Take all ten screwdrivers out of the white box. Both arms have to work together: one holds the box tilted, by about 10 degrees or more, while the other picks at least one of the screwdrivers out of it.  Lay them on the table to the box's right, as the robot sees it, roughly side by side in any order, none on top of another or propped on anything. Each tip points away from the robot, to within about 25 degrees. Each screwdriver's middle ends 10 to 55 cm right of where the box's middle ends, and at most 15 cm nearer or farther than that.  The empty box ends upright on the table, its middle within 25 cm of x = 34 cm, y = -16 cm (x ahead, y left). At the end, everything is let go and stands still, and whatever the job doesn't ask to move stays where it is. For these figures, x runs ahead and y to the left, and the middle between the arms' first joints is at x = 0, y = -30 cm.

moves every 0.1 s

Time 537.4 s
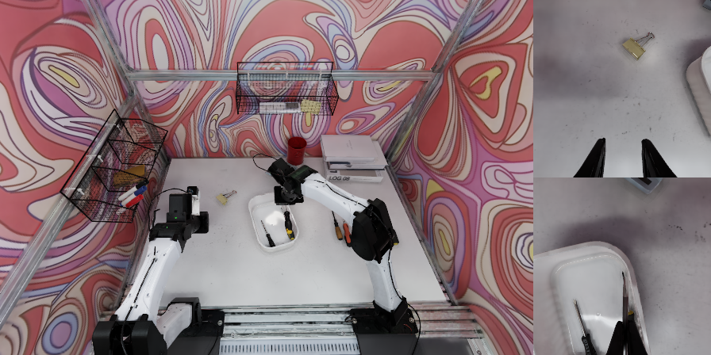C551 R518698382496594535600502507004 L442687355501579561600498500030

R529497504500499500497
R537498502500500499497
R527496503
R526498505
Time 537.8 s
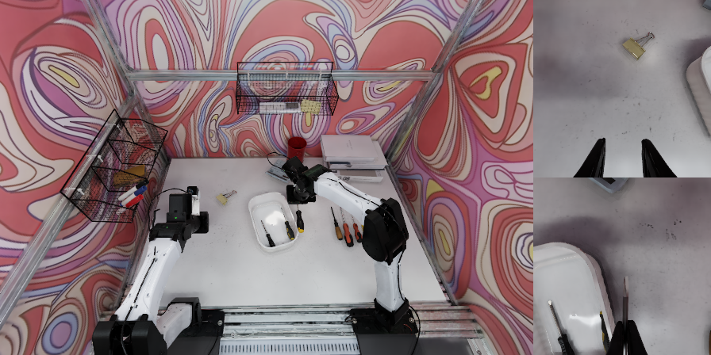C551 R529698382498594534600501504004 L442687355501579561600498500030

R527501506502499501497
R533505506
R537509508502500500497
R535512509503500500497
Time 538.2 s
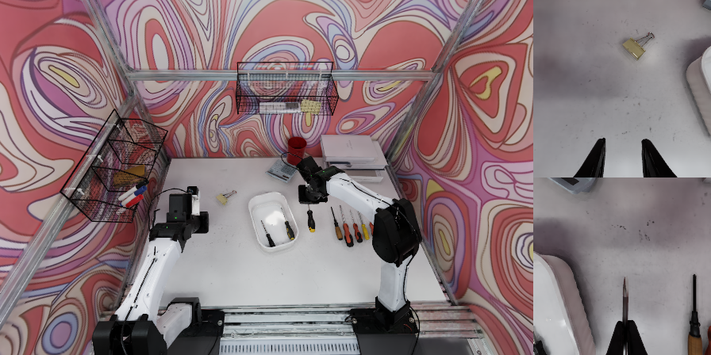C551 R542701384500594534600500501004 L442687355501579561600498500030

R533516507504499500497
R531518506503498500497
R531519507503498500497
R529518507503498500497
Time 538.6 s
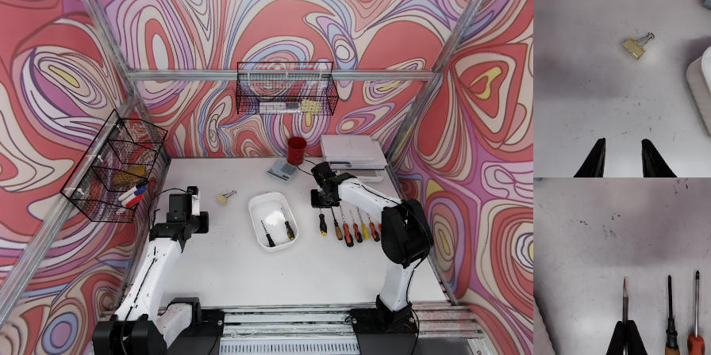C551 R555708384502594534600498499004 L442687355501579561600498500030

R522520505502498500497
R514520504502497500497
R506516504502497500497
R501516503501497500497
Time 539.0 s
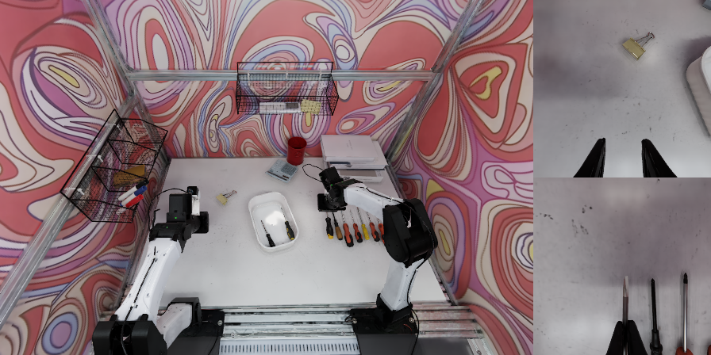C551 R561714384504594534600497498004 L442687355501579561600498500030

R499515502
R499517500
R499519498
R500518498497498500497
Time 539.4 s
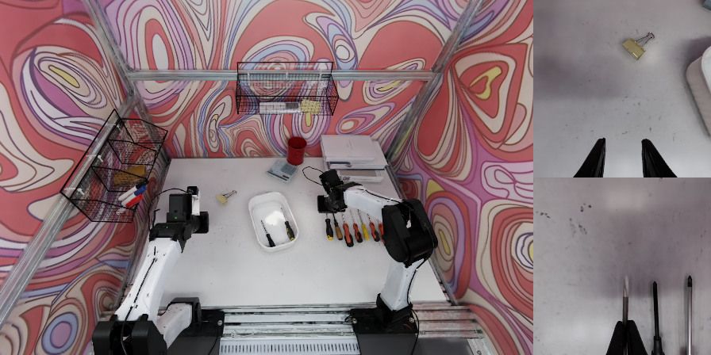C551 R561716384503593536600497499004 L442687355501579561600498500030

R500517498496498500497
R500518496496498499497
R500520494495498499497
R500521493494499499497
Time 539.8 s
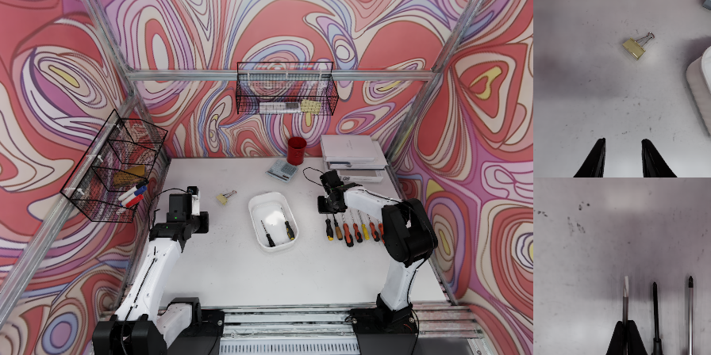C551 R562717384503593536600497499004 L442687355501579561600498500030

R500520494494499499497
R500518494495499499497
R500516495495499499497
R500515495496499499497
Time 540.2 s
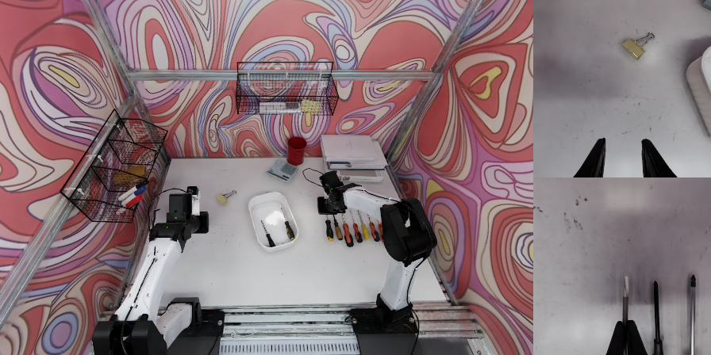C551 R562718383503594535600497499004 L442687355501579561600498500030

R500515495496499499497
R500515495496499499497
R499513496496499499497
R499509497497499500497
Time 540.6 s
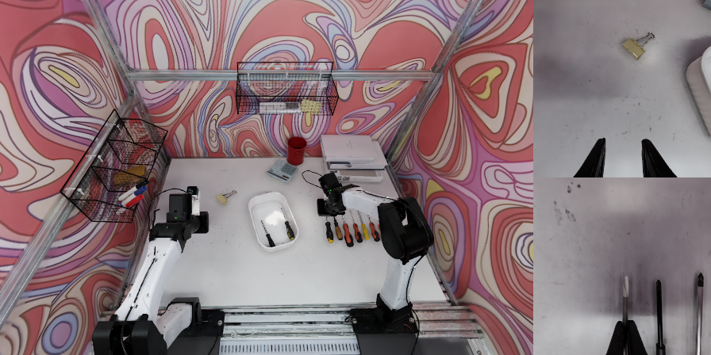C551 R562722382504595532600496500004 L442687355501579561600498500030

R499503499
hold
hold
hold
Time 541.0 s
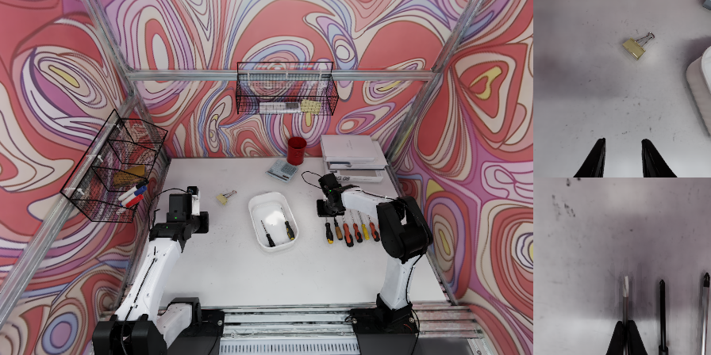C551 R562722382503595531600497500004 L442687355501579561600498500030

hold
R500499500500500500514
R500498500500500500511
R500491500500500499508
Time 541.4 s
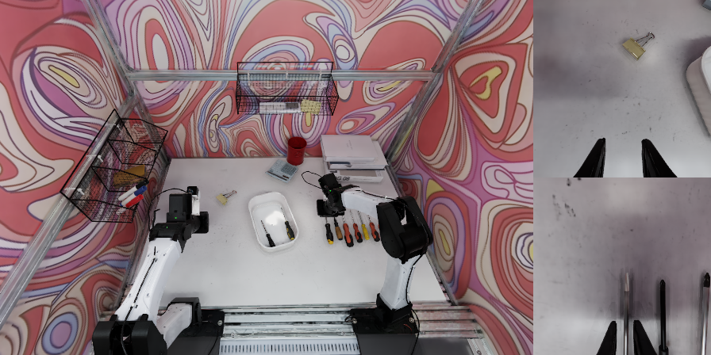C551 R562722382503595531600496501014 L442687355501579561600498500030

R500483500
R499462501
R498443502
R486437496502496501500
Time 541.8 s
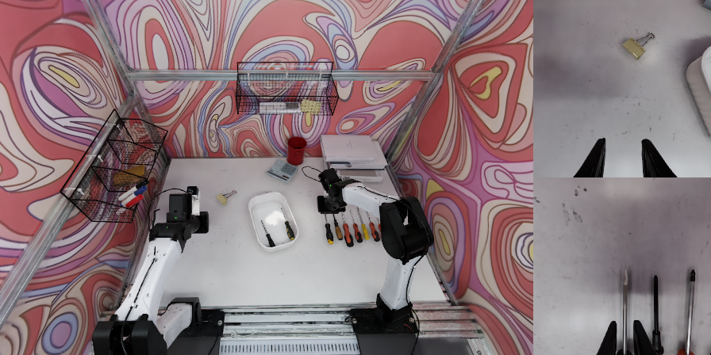C551 R561715383504595530600496500014 L442687355501579561600498500030

R476440487501492501500
R467462477499489500500
R461480471497487499500
R460491470496487499500
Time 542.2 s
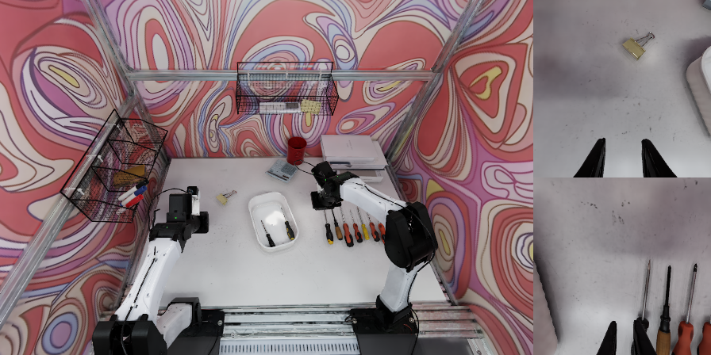C551 R551704378501596529599496512014 L442687355501579561600498500030

R473491481498491500500
R473489484500492500500
R468488485500491501500
R462489482500489501500
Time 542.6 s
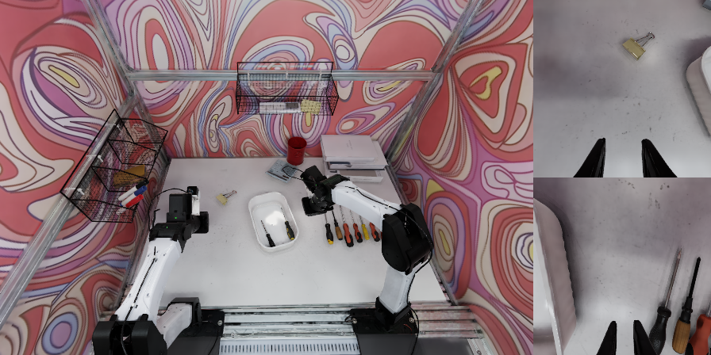C551 R542704372498596527597496522014 L442687355501579561600498500030

R468490486500491501500
R468495485499491500500
R466498485499492499500
R460500484498491499500
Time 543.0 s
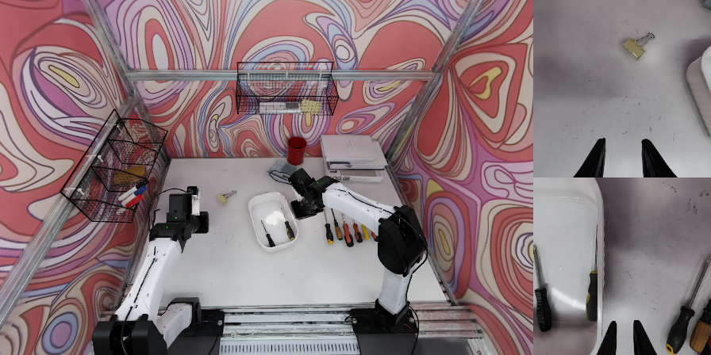C551 R532702368494596526595497531014 L442687355501579561600498500030

R469500486498493499500
R469501490499496499500
R467501493499498499500
R459502496
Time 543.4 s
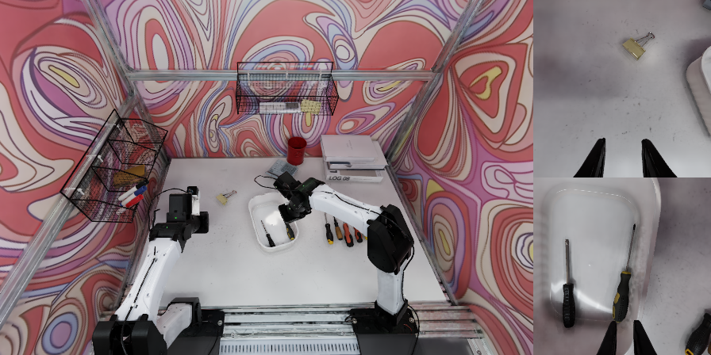C551 R519702365492597524592497540014 L442687355501579561600498500030

R469503496
R473504495
R478503497500503498500
R477501501500503499500
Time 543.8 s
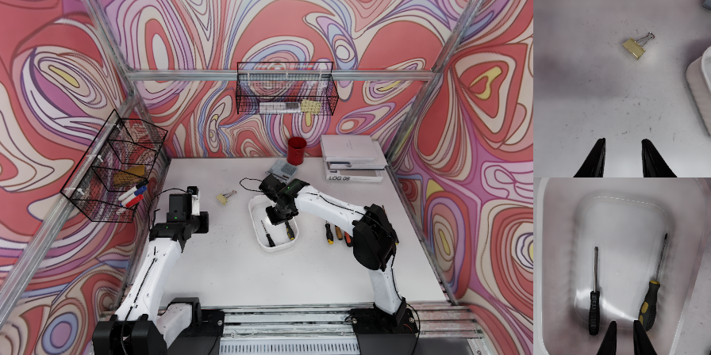C551 R508703364491597523591498542014 L442687355501579561600498500030

R480502501501503498500
R483503498500503498500
R487502498500503498500
R490502499501503498500
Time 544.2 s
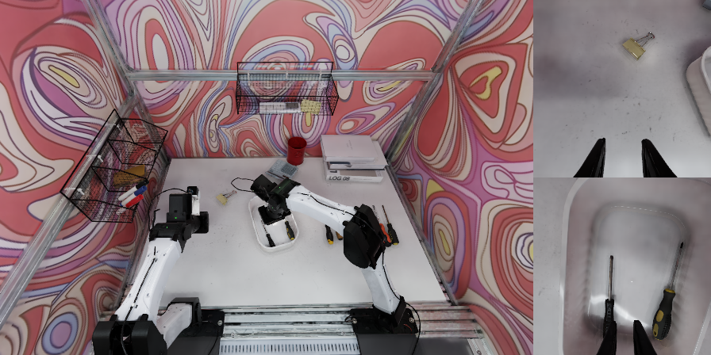C551 R502704364491597523591499541014 L442687355501579561600498500030

R492502499501503498500
R492502499501503498500
R491502499501502498500
R491502500501502498500
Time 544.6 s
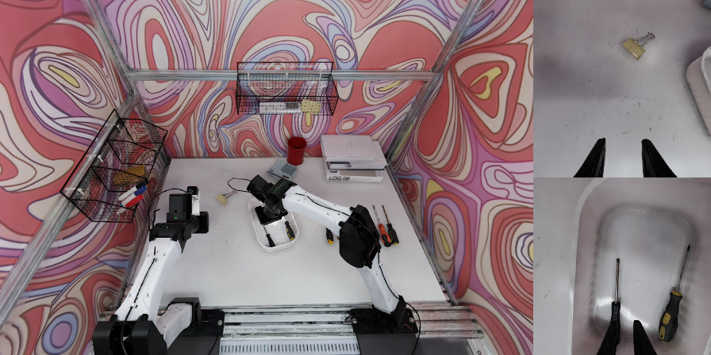C551 R500704364491597523591499541014 L442687355501579561600498500030

R493502500501502498500
R496502500501503498500
R499502499501503498500
R500501499501502498500
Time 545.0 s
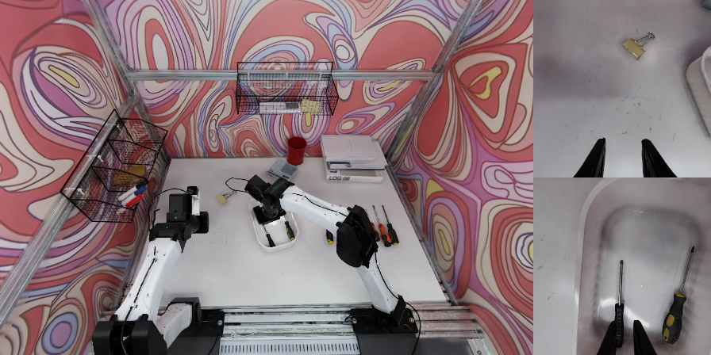C551 R498704364491597523591499541014 L442687355501579561600498500030

R500501500501502498500
R499501500502502498500
hold
hold
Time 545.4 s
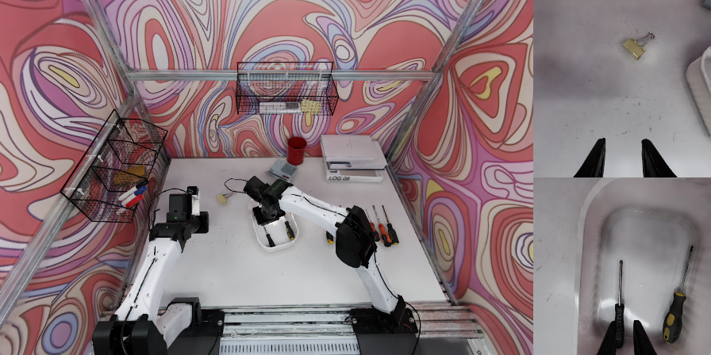C551 R498704364493597524592497540014 L442687355501579561600498500030

hold
hold
hold
hold
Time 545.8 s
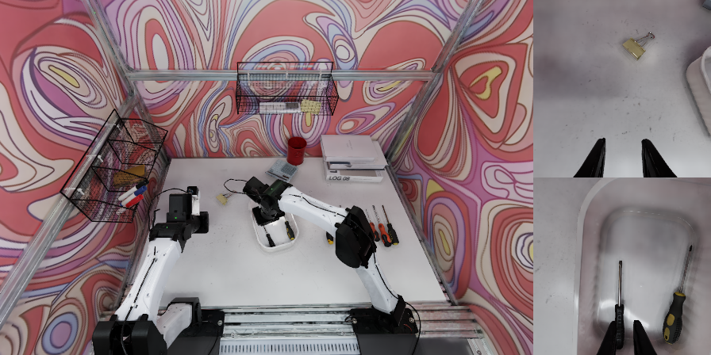C551 R498704364494597524592496539014 L442687355501579561600498500030

hold
R499507498
R497513496499501500500
R496526496
R497536495499501500500
R498540495
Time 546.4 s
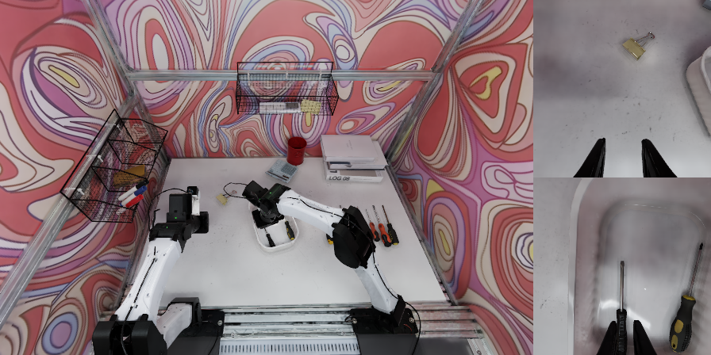C551 R498710363495597524592496538014 L442687355501579561600498500030

R497528497
R495521500
R495516501502500503500
R497518499
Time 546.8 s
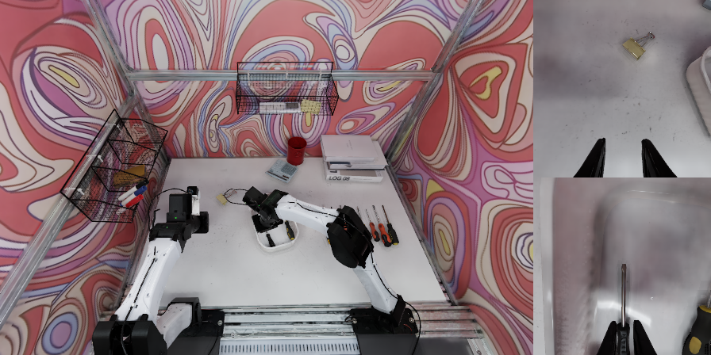C551 R497717363494597524593496537014 L442687355501579561600498500030

R499518498
R498516499
R498513499
R499514498
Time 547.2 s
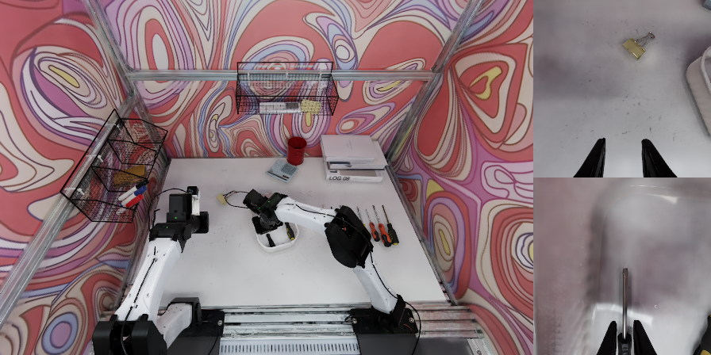C551 R497720363493597525593497537014 L442687355501579561600498500030

R501515497
R501516497
R501514497
R501511497
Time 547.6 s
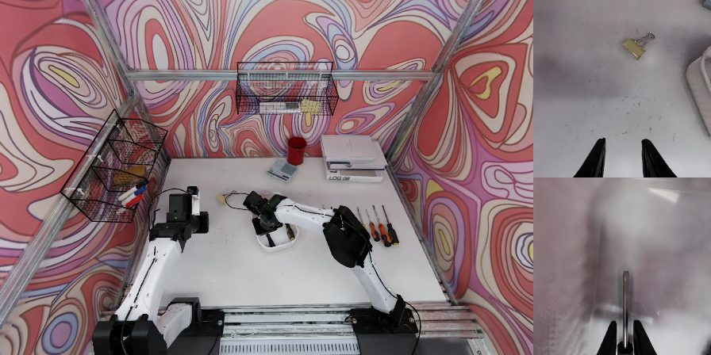C551 R497722363493597525593497537014 L442687355501579561600498500030

R501508497
R501507496
R502507496
R502507496
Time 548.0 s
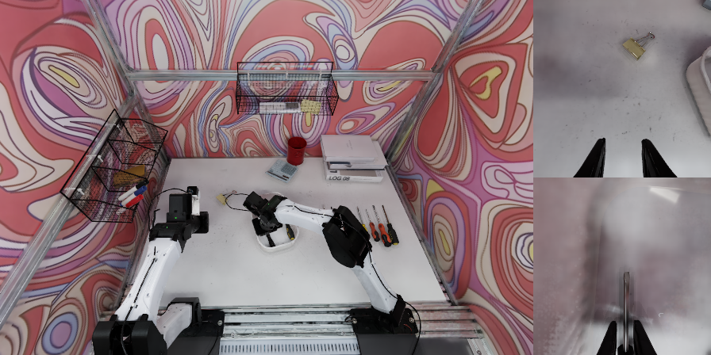C551 R497723363493597525593497537014 L442687355501579561600498500030

R502505497
R500502499
hold
hold
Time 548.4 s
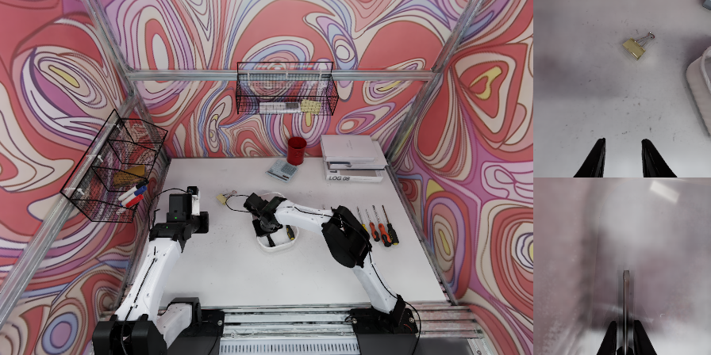C551 R497724363493597525593497537014 L442687355501579561600498500030

hold
hold
R500500499499500499486
R500500499499500499486
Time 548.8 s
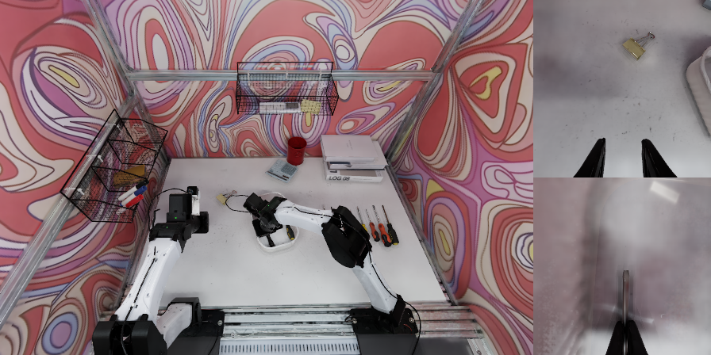C551 R497724363493597525593497538004 L442687355501579561600498500030

hold
hold
R502496499
R504493498498500498497
R504481500
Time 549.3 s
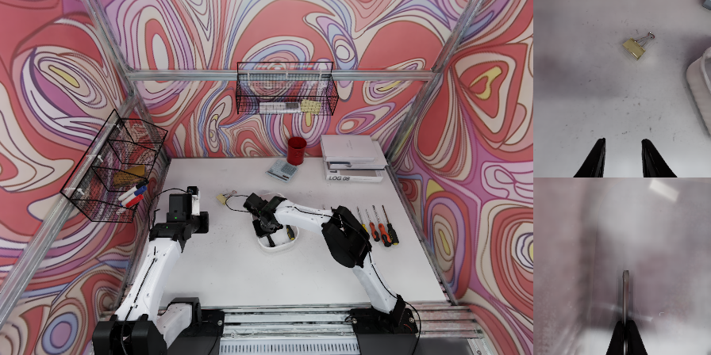C551 R498724362495597523593496538004 L442687355501579561600498500030

R503470503
R501456506501501501497
R501447507502502501497
R504438505503503502497
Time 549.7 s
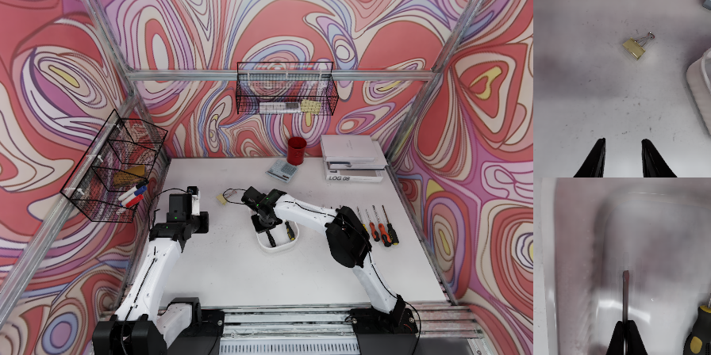C551 R497714363495597523593496537004 L442687355501579561600498500030

R508431505505505502497
R519438509507507504497
R528441514509509506497
R539454517509510506497
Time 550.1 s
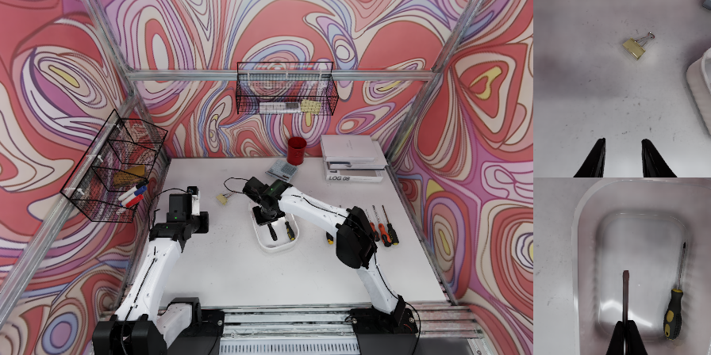C551 R500702364495596526594496533004 L442687355501579561600498500030

R547468519508511505497
R545480518506510505497
R542485516506509505497
R539485515507508505497
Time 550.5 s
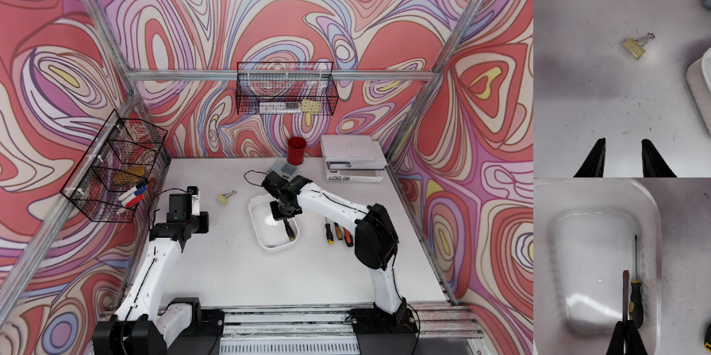C551 R516701367499596527597495522004 L442687355501579561600498500030

R540482514507507505497
R540482517508507506497
R541483520509507506497
R537486519509506505497
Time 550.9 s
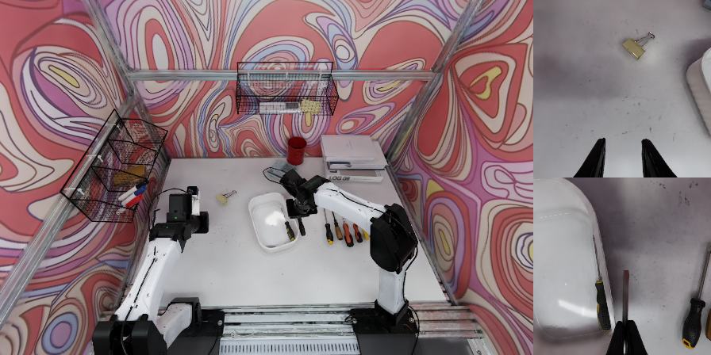C551 R531702369501596528599496512004 L442687355501579561600498500030

R533493518509505505497
R530500518509504505497
R528503518509504505497
R527507517509504505497
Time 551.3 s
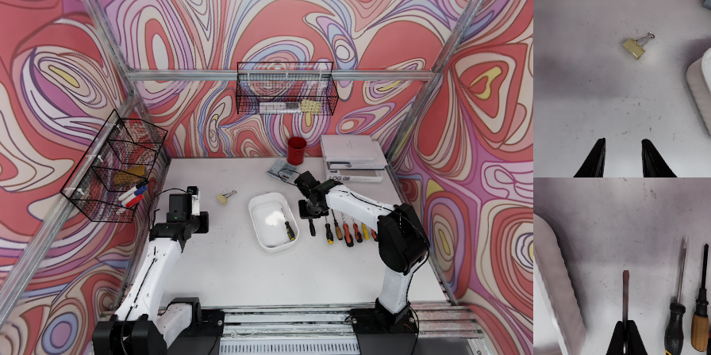C551 R542708371503596529600495505004 L442687355501579561600498500030

R524509516509503505497
R521508515509502505497
R515507514508501504497
R509505513507500504497
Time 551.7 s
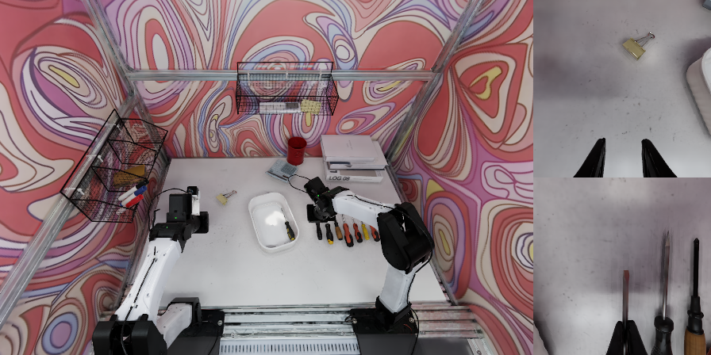C551 R550716372505596529600495501004 L442687355501579561600498500030

R505503511507500504497
R502505508505499503497
R502506506504499503497
R501506506503499502497
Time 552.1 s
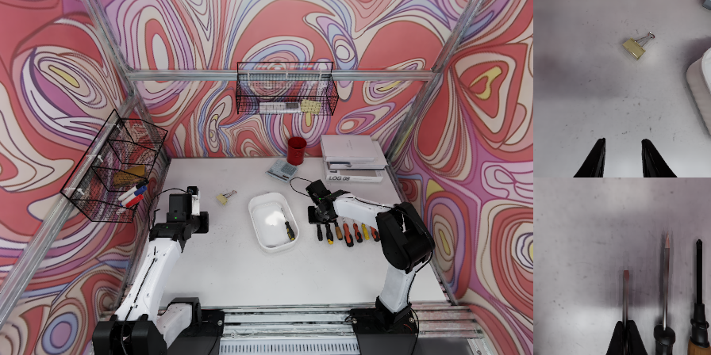C551 R551720372504595531600496500004 L442687355501579561600498500030

R501507505502499502497
R501506504
R502505502
R503504501501499501497
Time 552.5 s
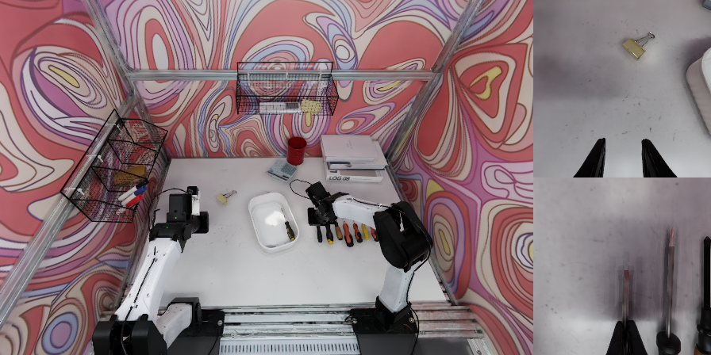C551 R552722372504595531600496500004 L442687355501579561600498500030

R503505501
R502503501500499501497
R502502502
R502500503
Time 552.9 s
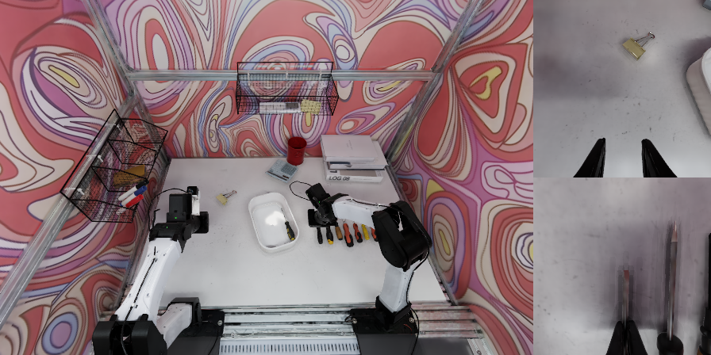C551 R552724371505595530600495500004 L442687355501579561600498500030

R502499503
R502498503
R502498503
R501498503
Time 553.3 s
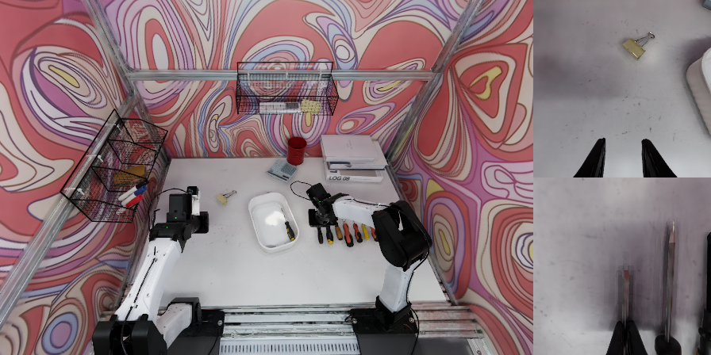C551 R553724372504595529600495500004 L442687355501579561600498500030

R499498502
R498497502
R499497501
R499497501
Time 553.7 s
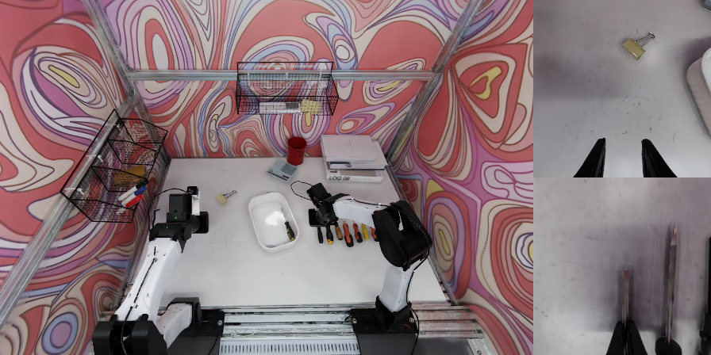C551 R552724372503595530600496501004 L442687355501579561600498500030

R500497500
R500497501
R500497501
R500497501
R500497501
R500497501501500500514
R500497501501500500509
R500490501501500500506
R500483500
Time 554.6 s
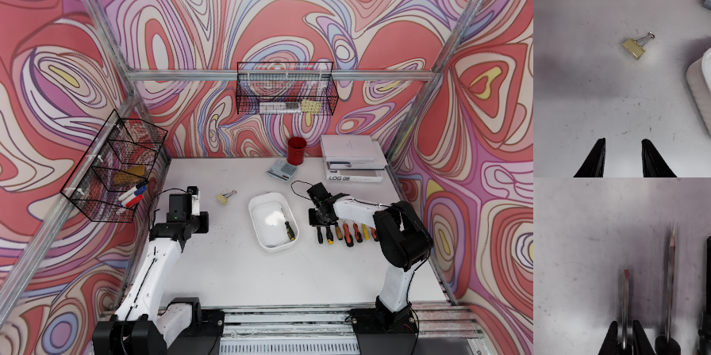C551 R552723372503595531600497501013 L442687355501579561600498500030

R500465500
R499449501
R489445503499498497500
R482451501498495494500
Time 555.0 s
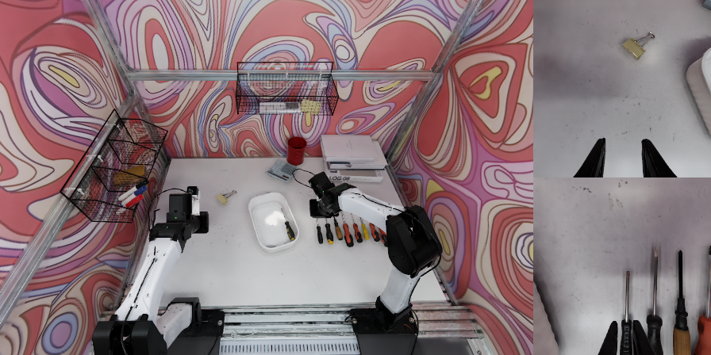C551 R550707375501594534600498501013 L442687355501579561600498500030

R473473497495492488500
R466492492493490483500
R470509492491491482500
R472516493492492480500
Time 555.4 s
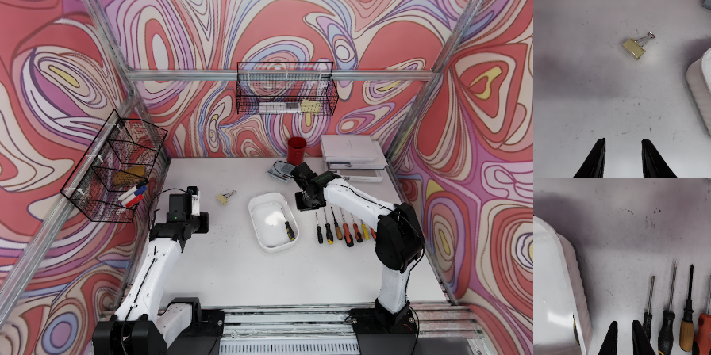C551 R537700376505594533599490513013 L442687355501579561600498500030

R473512496494492480500
R473507500496492482500
R475508499497493484500
R481512496497495486500
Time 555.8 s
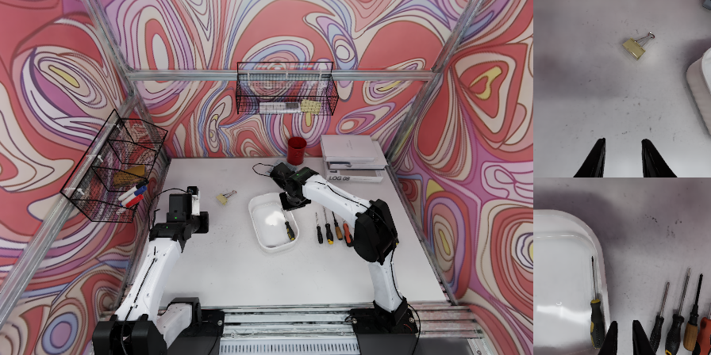C551 R525699377513594533596480521013 L442687355501579561600498500030

R485514496497497487500
R488514496497498488500
R490513497498499490500
R494513497498499491500
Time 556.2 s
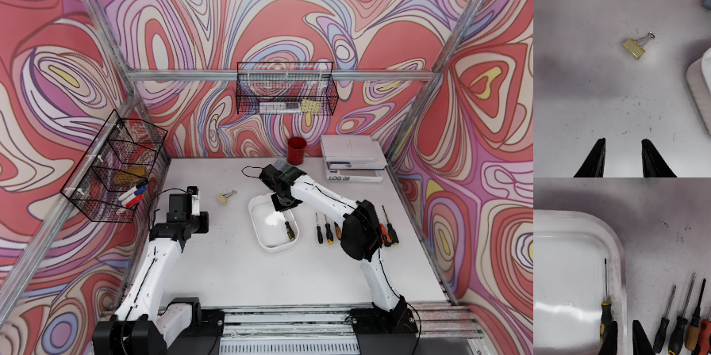C551 R520700377516593533593475525013 L442687355501579561600498500030

R496513497498500492500
R496514497498501493500
R494515497498501494500
R493515496498501494500
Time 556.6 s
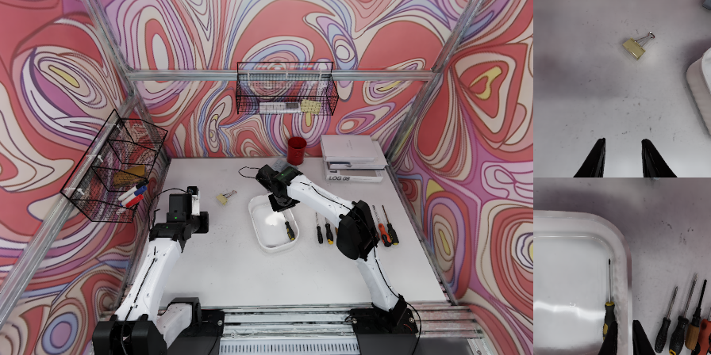C551 R518700378518593532593473526013 L442687355501579561600498500030

R492515497499501494500
R495515497499502494500
R499514497499502494500
R501513497499502494500
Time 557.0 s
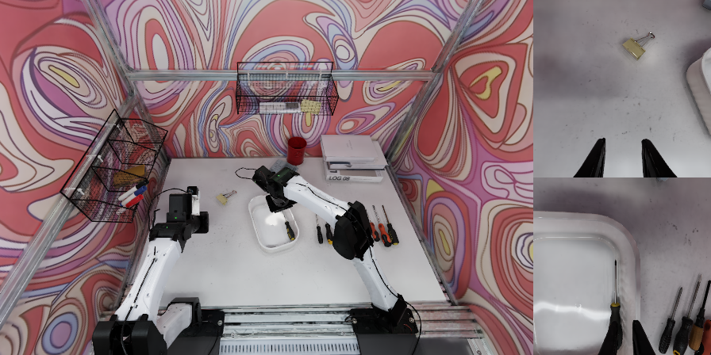C551 R516701377518593532593473526013 L442687355501579561600498500030

R502513498499502495500
R501512498499501495500
R501512498499501495500
R501511498499501496500
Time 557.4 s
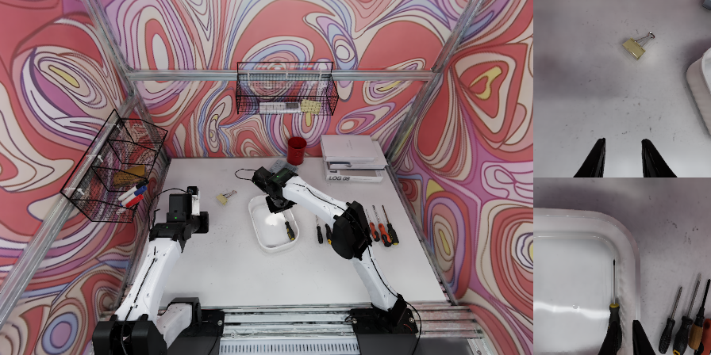C551 R516703377521593531592471526013 L442687355501579561600498500030

R501508498499501497500
R501502499
hold
hold
